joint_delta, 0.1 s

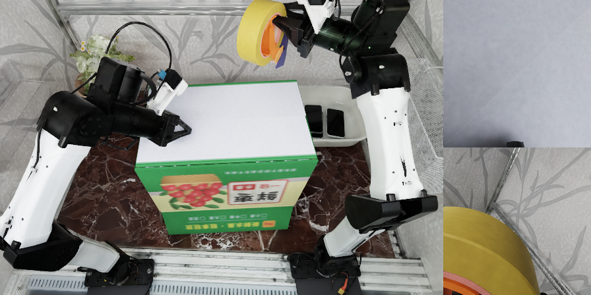R joints 5 92 122 -27 -49 -24, 382 -144 575, 59 81 5, 71 -54 45, 24. L joints -36 84 116 -79 22 -8, 230 64 401, 31 -68 -67, -66 -66 36, 0. Camera -143 -19 878, 56 1 -83, -3 -100 -3

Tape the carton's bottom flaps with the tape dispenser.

R543600638536322465484 L499516492457524520500
